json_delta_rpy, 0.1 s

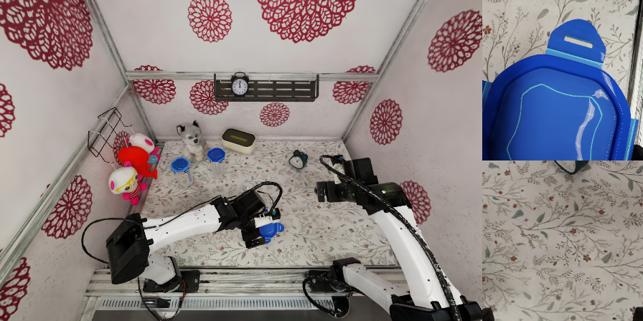R 248 -269 262, 58 5 -82, 8 -100 0, 92. L 150 -18 136, 9 -50 -86, -98 -18 0, 93. Camera -130 53 879, 64 0 -77, 0 -100 0

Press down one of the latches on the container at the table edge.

{"right": {"grip": 1.00}}
